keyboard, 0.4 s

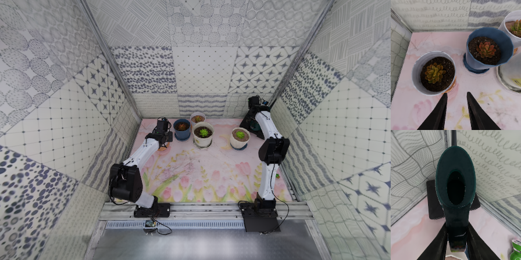R 449 679 646, 54 72 44, 67 -5 -75, 27. L -202 713 516, -6 76 65, 100 5 4, 37. Camera 887, 0 78 62, 100 0 0

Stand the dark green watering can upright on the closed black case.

R> x27 L> x1
